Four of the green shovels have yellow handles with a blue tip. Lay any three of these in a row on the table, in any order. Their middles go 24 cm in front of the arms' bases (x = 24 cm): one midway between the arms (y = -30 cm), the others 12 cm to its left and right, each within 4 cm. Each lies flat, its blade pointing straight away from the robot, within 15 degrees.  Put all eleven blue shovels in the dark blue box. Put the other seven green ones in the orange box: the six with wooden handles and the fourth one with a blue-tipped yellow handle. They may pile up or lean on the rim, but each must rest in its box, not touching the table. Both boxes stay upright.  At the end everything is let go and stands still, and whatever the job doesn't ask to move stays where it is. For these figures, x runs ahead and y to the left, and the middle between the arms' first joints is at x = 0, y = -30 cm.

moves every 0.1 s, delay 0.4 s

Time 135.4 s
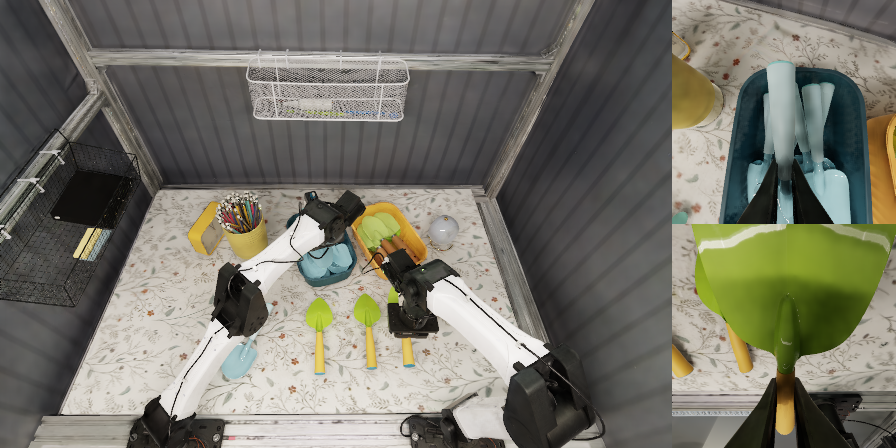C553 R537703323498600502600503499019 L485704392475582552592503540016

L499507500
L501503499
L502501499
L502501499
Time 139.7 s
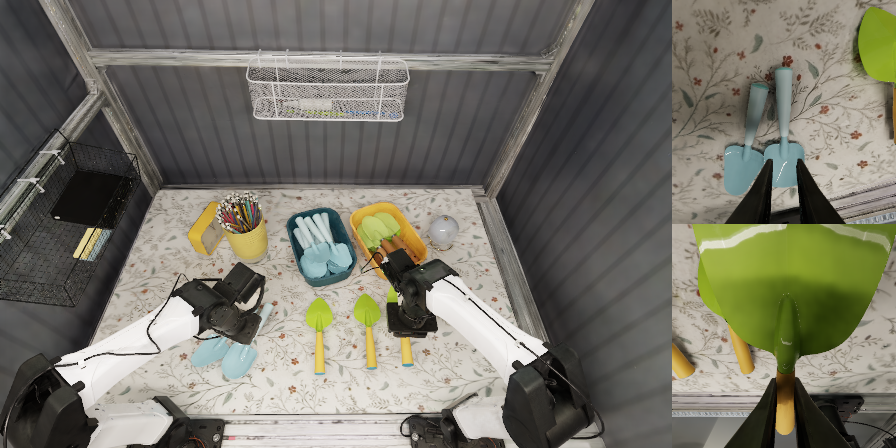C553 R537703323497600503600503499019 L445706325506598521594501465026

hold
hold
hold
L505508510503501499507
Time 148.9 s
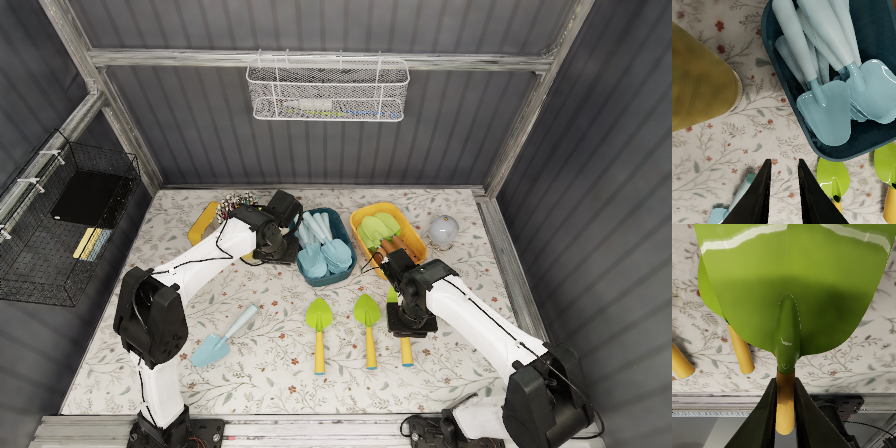C553 R537703323497600503600503499019 L462697367506595530599498487029

L459511439499532498500
L465509448500526497500
L472508455500521496500
L482506468501512496500
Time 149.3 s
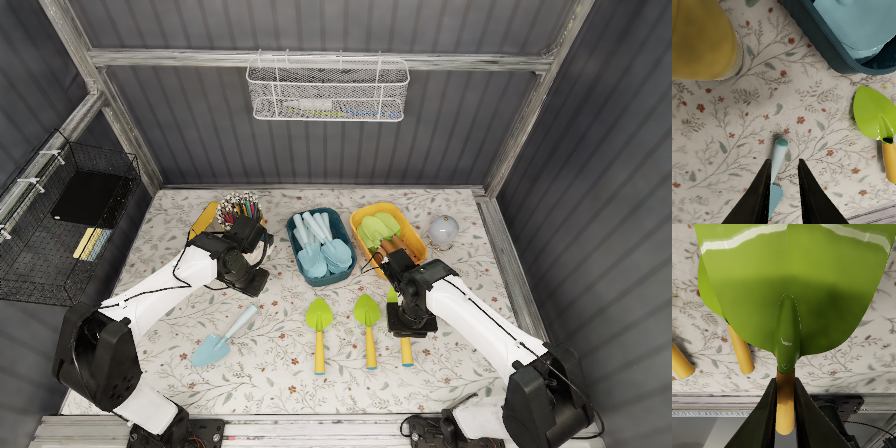C553 R537703323497600503600503499019 L445701348509597522591501459029

L488505477501506496500
L496502487501504495500
L500500492501503495500
L503499494500502495500
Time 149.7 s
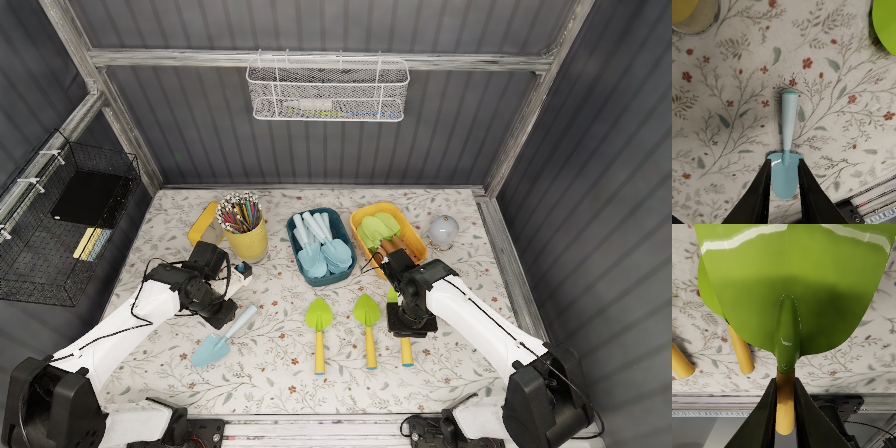C553 R537703323497600503600503499019 L431704332512598518582501442029

L505499494500502495500
L505499495500502495500
L505499495500502495500
L504499496500501496500
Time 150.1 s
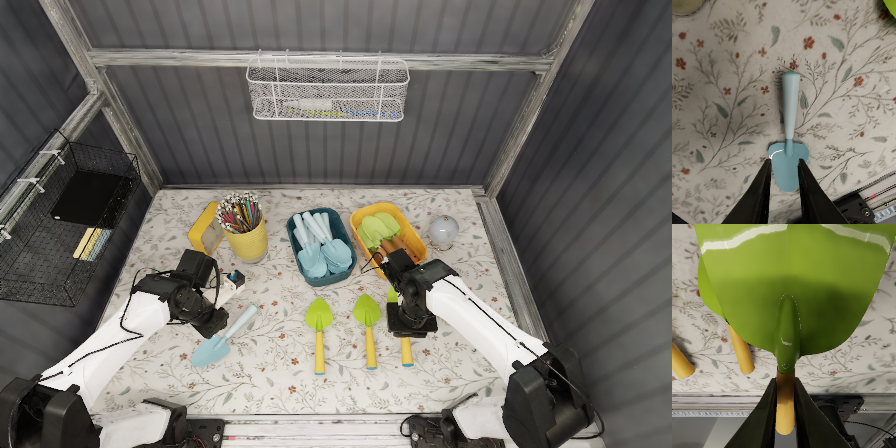C553 R537703323497600503600503499019 L428705329512598518580502440029

L502500497
L501500498
hold
hold
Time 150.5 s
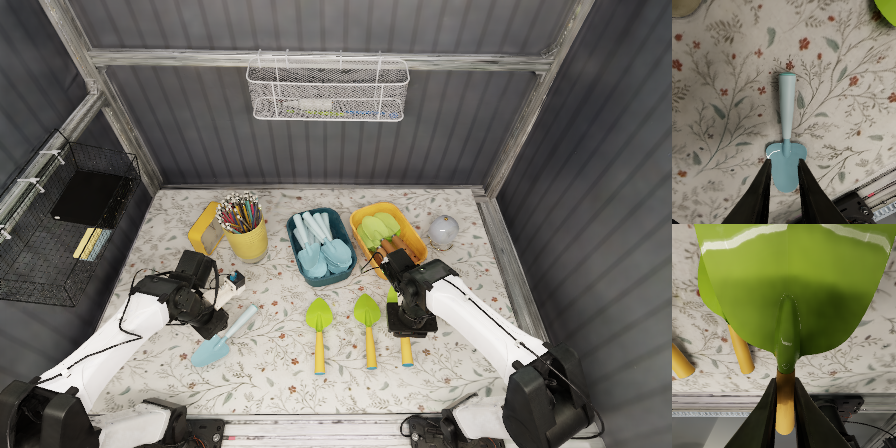C553 R537703323497600503600503499019 L429705328514597518579500439029

hold
L504506511508501497500
L508512522515501493500
L509524524515500492500
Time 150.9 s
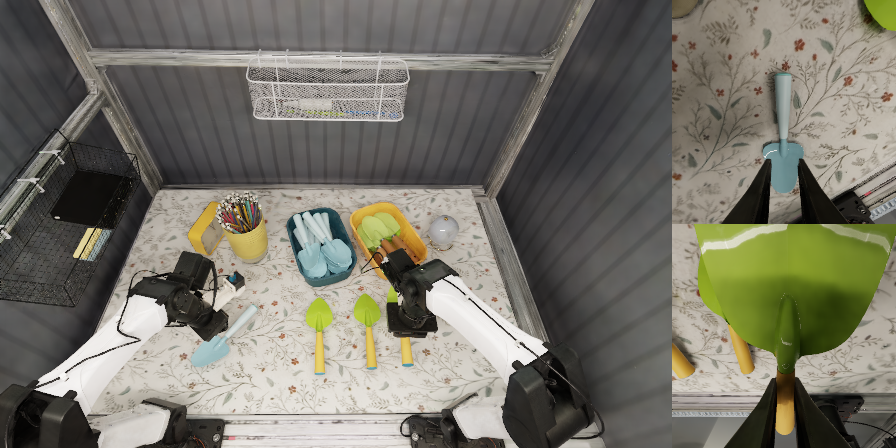C553 R537703323497600503600503499019 L429705328516597518579498439029

L509529525514499493500
L508527521510499496500
L506524517506499498500
L505517515504499499500
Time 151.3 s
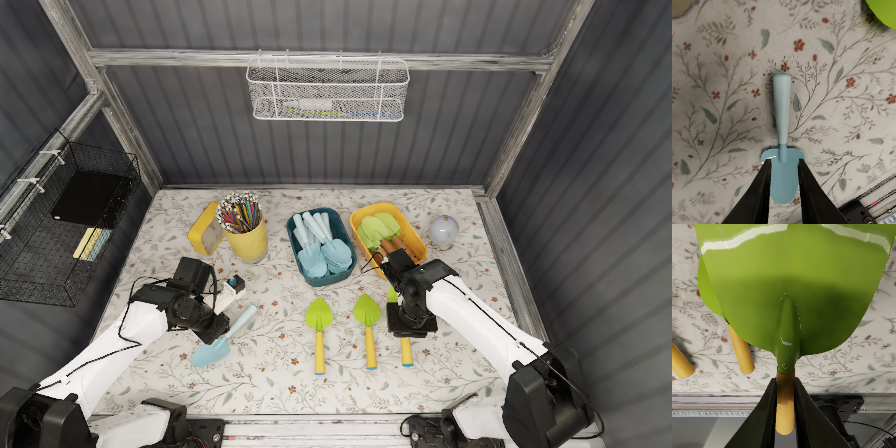C553 R537703323497600503600503499019 L430709328519596522579498439029

L506513512502499499500
L505511508
L504510505500500500500
L503507503
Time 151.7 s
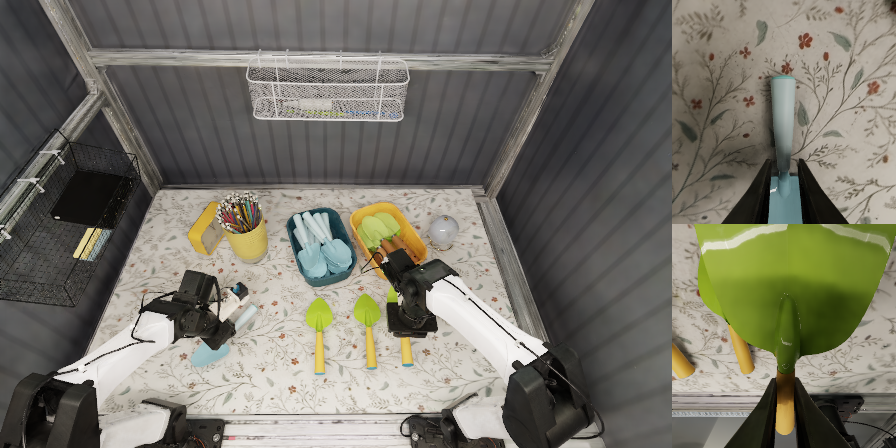C553 R537703323497600503600503499019 L431719330522594526579499439029

L503504504
L503502504
L503501503
L503502503
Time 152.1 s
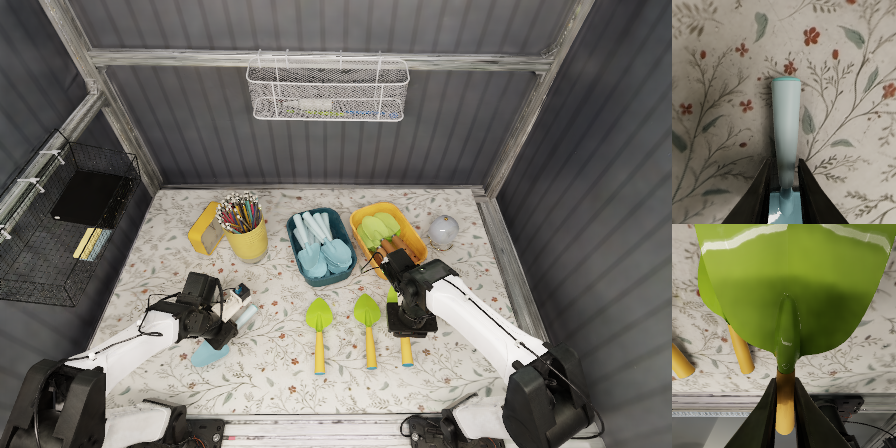C553 R537703323497600503600503499019 L431723331522594526579498439029

L503502503
L503502503
L502500502
hold
hold
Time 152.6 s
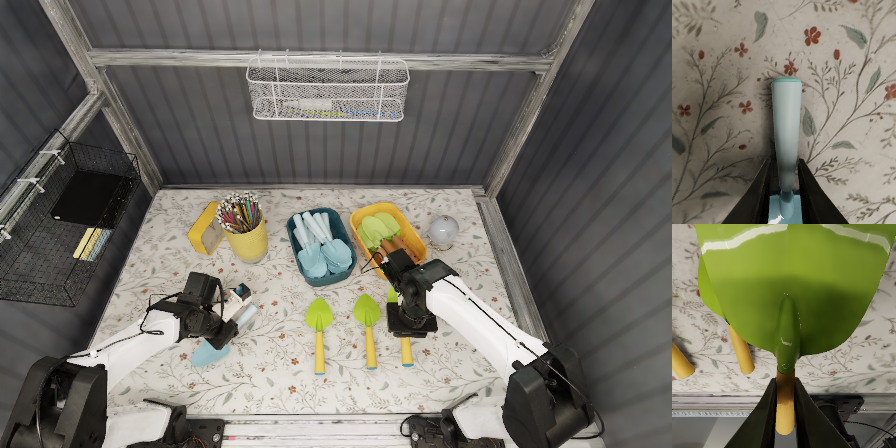C553 R537703323497600503600503499019 L431723331522594526579498439029

hold
hold
L499499501500499500471
L499499501500499500471
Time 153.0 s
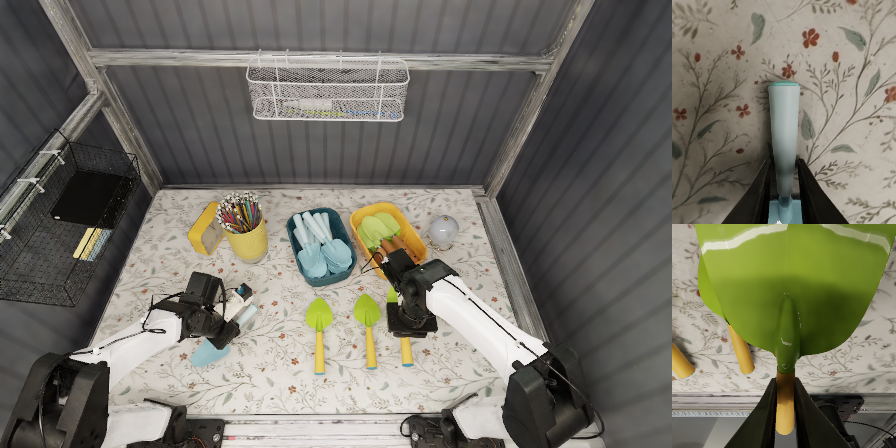C553 R537703323497600503600503499019 L432723332522594526579498438029

L499499501500500500483
L499499501500500500483
L499500501500500500483
L500500501
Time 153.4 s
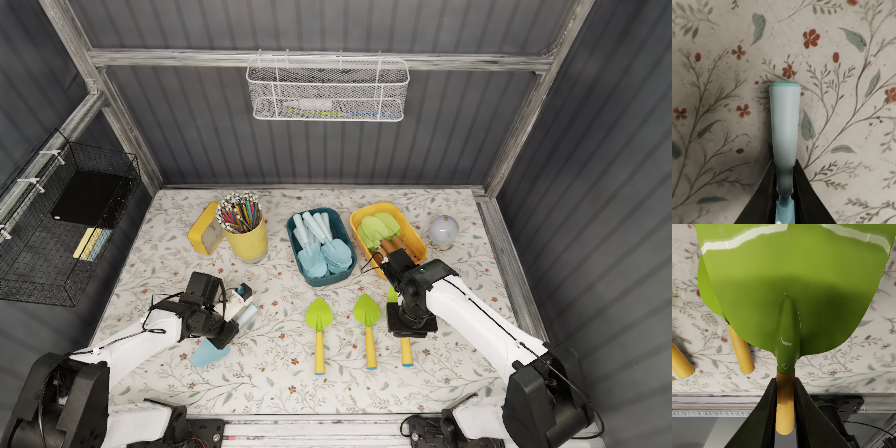C553 R537703323497600503600503499019 L432723332522594526579498439018

L500499501
L498494494497499501490
L496488488494498502490
L496470491497493501490
L496453497501489500490
L510442520506482497490
L523441538508478494490
L538458551505477494490
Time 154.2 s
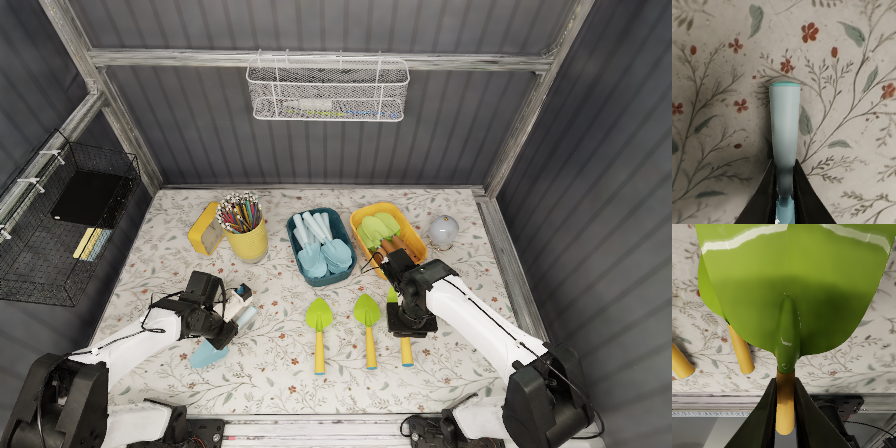C553 R537703323497600503600503499019 L431722330522595523580496440018

L543474557502476494490
L545486556499476495490
L544488556499475495490
L544484557500475495490
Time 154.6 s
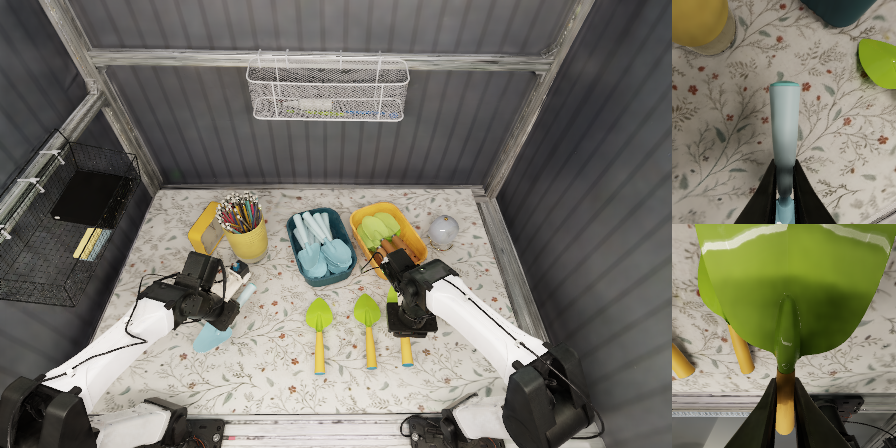C553 R537703323497600503600503499019 L437704339522591534587498451018

L544483558500474495490
L543485557501473495490
L542487555501472494490
L542488554503471493490
